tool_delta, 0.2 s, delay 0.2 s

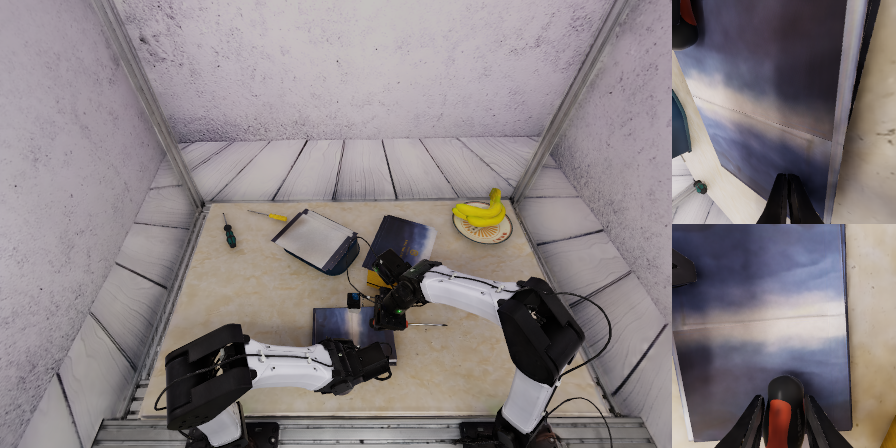R 97 834 392, -34 94 0, 6 2 100, 30. L -11 849 317, -4 81 58, -3 58 -81, 0. Camera 880, -1 75 66, 100 2 0

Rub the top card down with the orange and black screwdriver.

R482496441501508491470 L492507496493497503500
